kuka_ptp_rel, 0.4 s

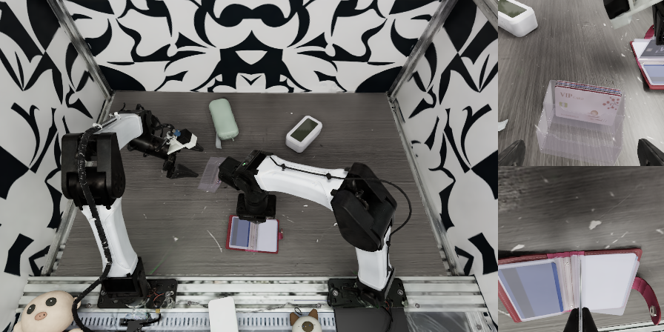R joints 55 115 86 -69 -3 60, 189 -14 61, -13 -6 -99, -9 -99 7, 2. L joints 4 121 86 -65 58 103, 364 171 99, -8 -86 -50, -100 8 2, 90. Camera -93 18 839, 51 -1 -86, 0 -100 1

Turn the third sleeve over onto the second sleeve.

R: PTP_REL {A1 1.03, A2 2.93, A3 3.71, A4 -0.75, A5 -0.12, A6 0.99}
R: GRIP(0.0)
L: GRIP(91.2)
